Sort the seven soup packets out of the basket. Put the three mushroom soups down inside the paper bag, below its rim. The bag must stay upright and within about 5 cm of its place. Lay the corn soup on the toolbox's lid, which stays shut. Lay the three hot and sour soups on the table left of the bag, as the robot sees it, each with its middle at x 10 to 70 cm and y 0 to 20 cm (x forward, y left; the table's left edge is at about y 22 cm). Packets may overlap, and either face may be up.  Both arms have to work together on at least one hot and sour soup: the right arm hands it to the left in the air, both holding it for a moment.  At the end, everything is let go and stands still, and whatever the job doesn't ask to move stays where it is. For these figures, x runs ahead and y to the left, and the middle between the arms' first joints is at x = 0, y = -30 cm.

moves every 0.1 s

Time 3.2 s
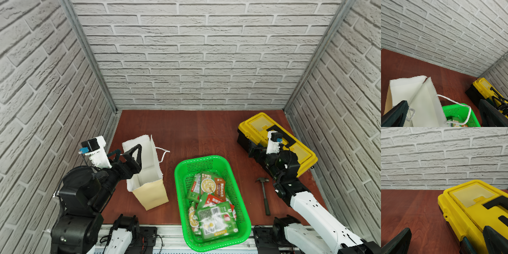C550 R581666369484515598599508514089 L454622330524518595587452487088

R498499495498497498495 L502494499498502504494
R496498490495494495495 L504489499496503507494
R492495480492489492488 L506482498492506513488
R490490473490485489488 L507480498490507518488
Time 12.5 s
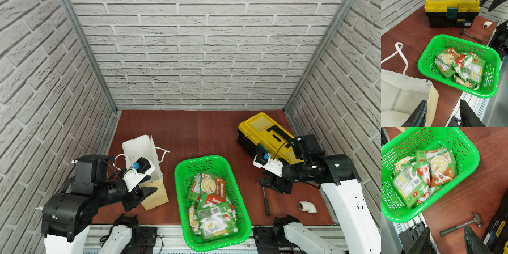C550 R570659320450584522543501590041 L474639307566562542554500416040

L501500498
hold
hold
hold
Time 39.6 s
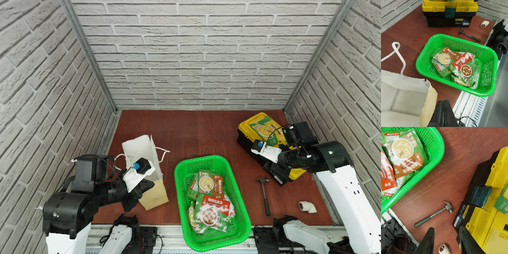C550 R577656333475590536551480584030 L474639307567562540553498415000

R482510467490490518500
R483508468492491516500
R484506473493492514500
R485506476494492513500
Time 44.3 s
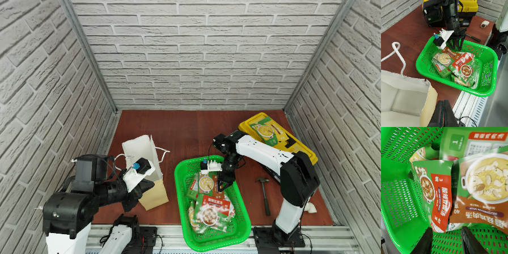C550 R535696325471583452514553584034 L474639307567562540553498415000

R479511496490495499500
R484507495492496499500
R488504494492496499500
R491503493492496498500
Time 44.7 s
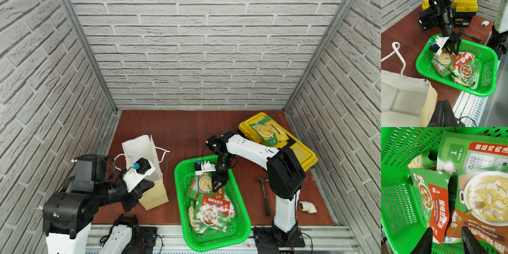C550 R531700326473581447511557581034 L474639307567562540553498415000

R491503493492496498500
R492503492493497498500
R493503491493497498500
R493503492493497498500
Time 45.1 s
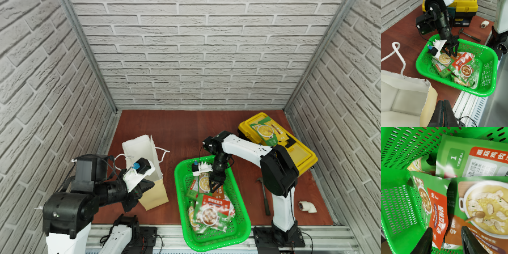C550 R528702326475579444510560579034 L474639307567562540553498415000

R493503493493497498500
R495501493494497498500
R498499492495498498500
R499497492495498499500
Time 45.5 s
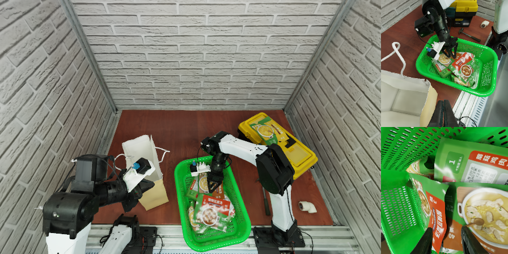C550 R527703326476578442510561578034 L474639307567562540553498415000

R499497492496498499500
R499497492496498498500
R499497492496498498500
R499498493496499498500
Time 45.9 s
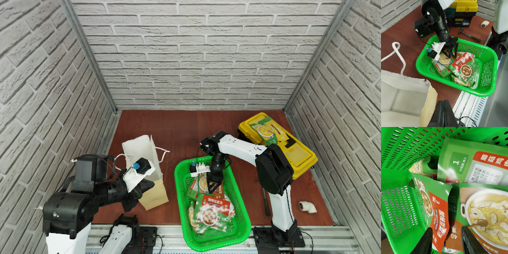C550 R526703325477577441509563577034 L474639307567562540553498415000

R501499495497499499500
R501499498
hold
hold
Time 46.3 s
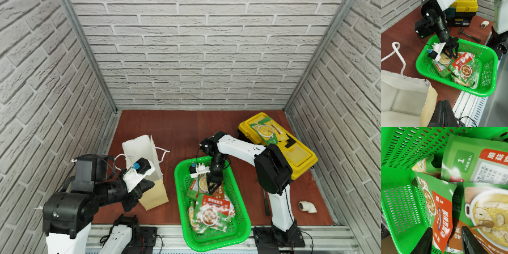C550 R526702324478576439509564576034 L474639307567562540553498415000

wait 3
R498507495
R496512491
R496513490
R496514490
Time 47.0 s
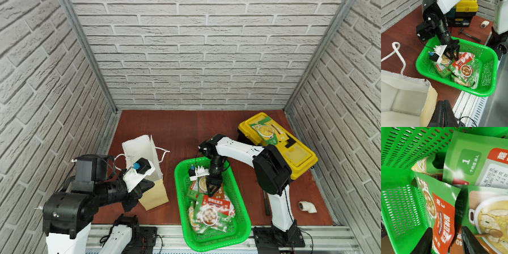C550 R526705321479575438507565576034 L474639307567562540553498415000

R495512492
R496512492
R496509493
R496507494
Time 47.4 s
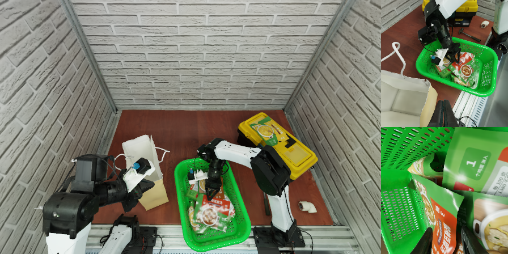C550 R525708319479575437508565576034 L474639307567562540553498415000

R496506494501503500500
R497506493501503500500
R497505493
R498503495
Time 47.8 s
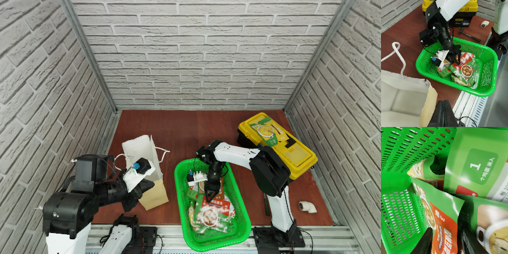C550 R524709317478574437509566574034 L474639307567562540553498415000

R499503497503501501500
R500503498503501501500
R500503499503501500500
R500503499503500500500
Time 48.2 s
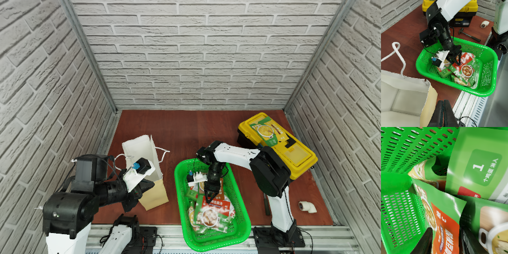C550 R524709316478574436509566574034 L474639307567562540553498415000

R500503500503500500500
R500503500503500500500
R500503501
R501503501
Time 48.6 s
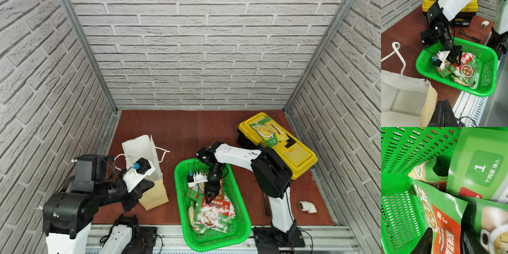C550 R524709316477575438509566575034 L474639307567562540553498415000

R501502501
R501502502
R501502502
R501502502
R500504500
R499506498
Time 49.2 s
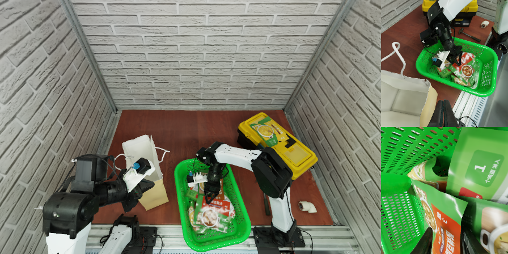C550 R524709316477575438509565575034 L474639307567562540553498415000

R499508496
R499508495
R500508495
R500508496
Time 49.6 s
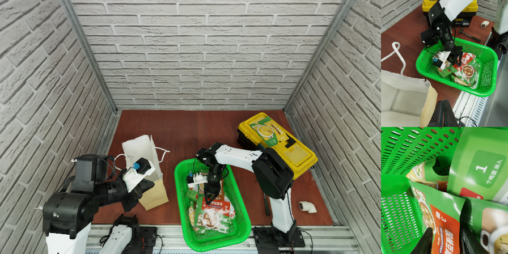C550 R523710315477576439509564576034 L474639307567562540553498415000

R500507496
R500507496
R500507496
R500507497
R500507497
R500507497
R500507497
R500507497
R500507497
R500507497
R500507497
R500505498 L506506498497502500500
R500502499 L512513495493505501500
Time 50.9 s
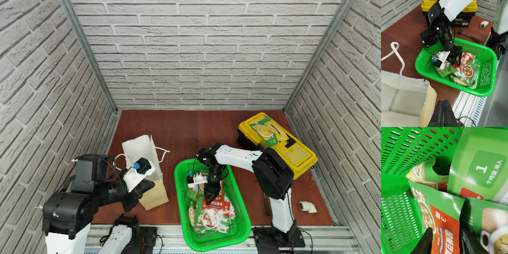C550 R523710315477576439510564576034 L474639307567562540552498415000

R500503499 L521522493490507503500
R500503500 L524527498488502505500
R499503500 L527528503488498505500
R499503500 L528527508491492505500
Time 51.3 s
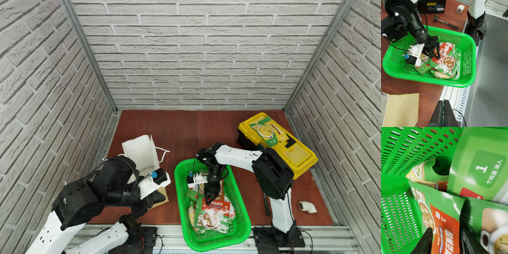C550 R523710315477576439510564576034 L484648299570570514533486407000

R499503500 L531528509492491506500
R499503500 L534528505493493506500
R499503500 L527520508496492503500
R499503500 L527521507497492502500
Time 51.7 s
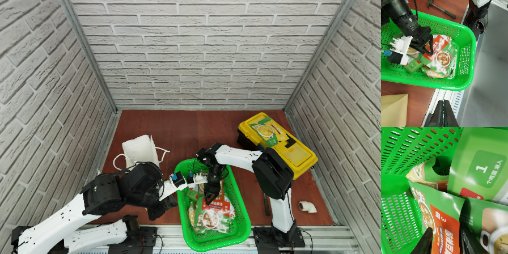C550 R523710315477576439510564576034 L492656297564577507534479408000

R499503500 L529523504497494502500
R499503500 L533528500496497503500
R499503500 L528523502497497502500
R499503500 L528524502498497501500
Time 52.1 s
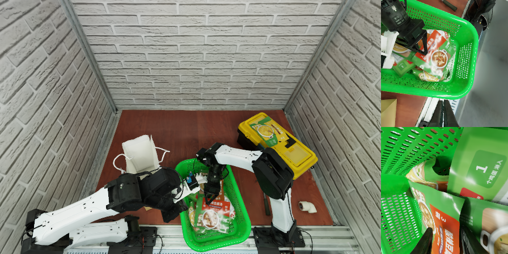C550 R523710315477576439510564576034 L501666296558581501537475411000

R499503500 L530525500498498500500
R499503500 L533529498497499500500
R499503500 L527524500
R499503500 L528524500499498500500
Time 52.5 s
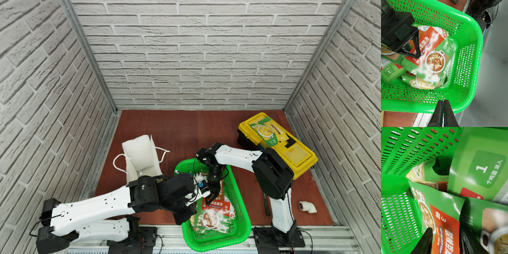C550 R523710315477576439510564576034 L509675295555583497538472412000

R499503500 L530524498498499499500
R499503500 L533531496497499500500
R499503500 L526527498
R499503500 L527525496498499499500
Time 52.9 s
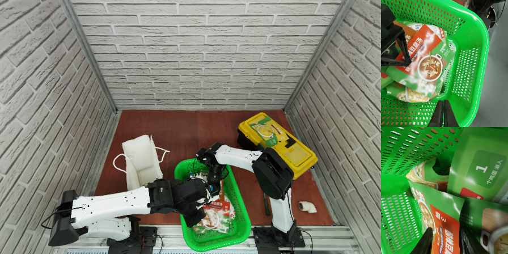C550 R523710315477576439510564576034 L517684294553585494539469413000

R499503500 L530525495498500499500
R499503500 L533531493497500500500
R499503500 L526528494497500500500
R499503500 L525526494497500499500
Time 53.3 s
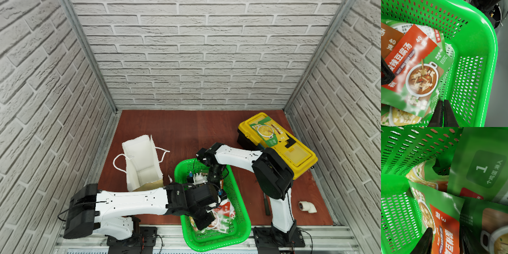C550 R523710315477576439510564576034 L525693293551586490540467415000

R499503500 L528526493496500499500
R499503500 L532532491496500500500
R499503500 L525526492497500500500
R499503500 L523523494498500498500
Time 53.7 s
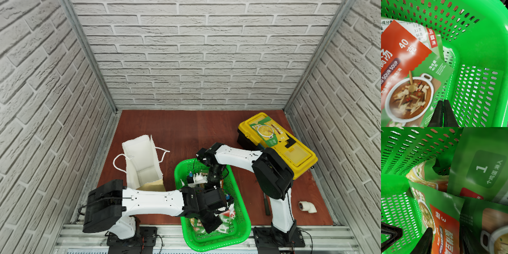C550 R523710315477576439510564576034 L532703291548587486541464416000

R499503500 L523522495498500496500
R499503500 L518519496499500497500
R499503500 L510524495
R499503500 L505523496
